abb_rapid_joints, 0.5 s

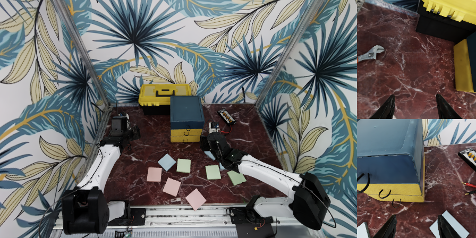R joints 42 76 47 -6 26 26, 336 -104 175, 83 16 -53, 10 -98 -14, 56. L joints 0 74 55 -25 3 -16, 373 287 173, 70 -7 -71, 14 -96 24, 57. Camera -101 67 882, 62 -3 -78, -2 -100 2
T_ROB_R: MoveAbsJ [41.9,75.5,47.4,-6.3,26.0,26.3], vmax, fine, tool0;
T_ROB_R: g_MoveTo 56.0;
T_ROB_L: MoveAbsJ [-0.4,73.8,54.9,-24.7,3.2,-16.4], vmax, fine, tool0;
T_ROB_L: g_MoveTo 56.8;

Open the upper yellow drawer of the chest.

T_ROB_R: MoveAbsJ [57.4,106.6,49.2,31.4,53.0,20.1], vmax, fine, tool0;
T_ROB_R: g_MoveTo 55.1;
T_ROB_L: MoveAbsJ [19.7,104.4,88.4,-58.3,21.8,41.4], vmax, fine, tool0;
T_ROB_L: g_MoveTo 56.0;
